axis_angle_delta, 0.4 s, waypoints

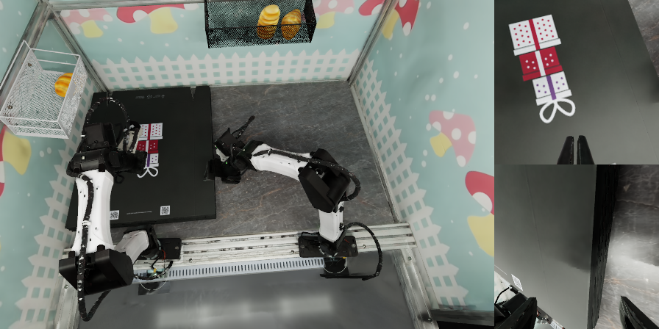R 231 89 77, -4 57 -82, 7 -82 -57, 71. L 250 318 199, 51 -13 -85, -23 -97 1, 0. Camera -166 -7 965, 46 -2 -89, -2 -100 1

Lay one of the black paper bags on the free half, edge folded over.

right position: -0.6 0.2 -0.6; rotation: -0.03 0.98 0.19 0.7; gripper: 7.2
left position: 0.0 0.0 -0.1; rotation: 0.29 -0.87 0.40 0.9; gripper: 0.0
